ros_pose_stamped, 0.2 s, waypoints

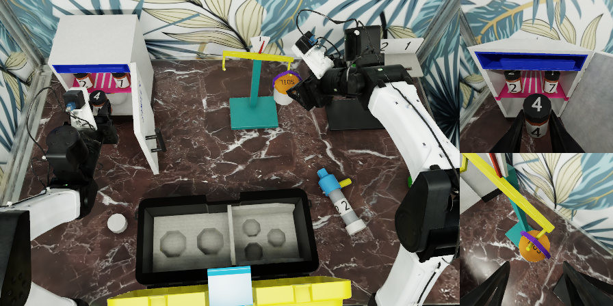R 514 -176 181, 53 49 -70, 70 -72 3, 77. L 466 293 166, 99 -2 -15, -1 -100 4, 36. Camera -3 -2 843, 45 0 -89, -1 -100 0
right_pose: {position: {x: 0.5139, y: -0.1759, z: 0.1814}, orientation: {x: -0.852, y: -0.351, z: -0.365, w: 0.135}}
right_gripper: {position: 0.0774}
left_pose: {position: {x: 0.4664, y: 0.2934, z: 0.1660}, orientation: {x: 0.757, y: 0.008, z: 0.653, w: 0.019}}
left_gripper: {position: 0.0360}

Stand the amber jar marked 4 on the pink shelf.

right_pose: {position: {x: 0.5159, y: -0.1769, z: 0.1828}, orientation: {x: -0.851, y: -0.351, z: -0.366, w: 0.134}}
right_gripper: {position: 0.0777}
left_pose: {position: {x: 0.4810, y: 0.3001, z: 0.1823}, orientation: {x: 0.733, y: 0.008, z: 0.680, w: 0.002}}
left_gripper: {position: 0.0258}
